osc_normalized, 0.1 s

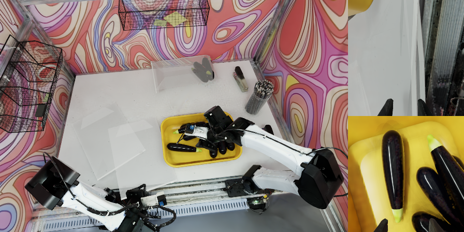R 195 -108 96, 20 47 -86, 95 -30 6, 45. L 28 149 34, 66 -23 -72, -75 -8 -66, 24. Camera -114 14 865, 50 -3 -86, -10 -99 -3

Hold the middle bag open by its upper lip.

[-0.019, -0.012, 0.001, 0.004, 0.014, 0.005, -0.01, -0.001, 0.002, 0.000, 0.000, 0.000, 0.000, 0.46]
